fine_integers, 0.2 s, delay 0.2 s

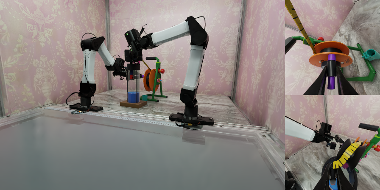R 172 82 293, 80 52 -30, 55 -84 0, 15. L 370 103 179, 20 -96 -18, -51 6 -86, 23. Camera -796 -343 273, 92 33 -19, 34 -94 0
17219,8194,29279,-21994,-6610,-16085,1535,36972,10295,17936,7938,-21350,18768,2339

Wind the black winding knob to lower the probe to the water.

17110,8233,29220,-22005,-6664,-16077,0,37151,10231,18209,7651,-21421,18901,1854
